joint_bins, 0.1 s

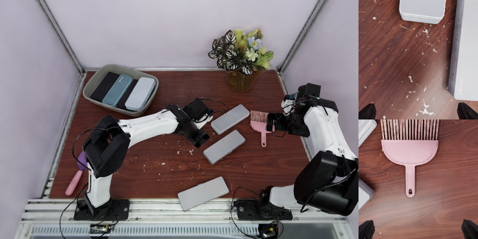R joints -18 81 64 -59 -2 -8, 278 -392 143, 25 -5 -97, -19 -98 0, 94. L joints -51 113 84 -38 2 -2, 285 -58 80, 21 -32 -92, -76 -65 5, 89. Camera -111 10 846, 53 0 -85, 0 -100 0

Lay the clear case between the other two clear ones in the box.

128 128 128 128 128 128 255 122 133 134 127 127 126 237
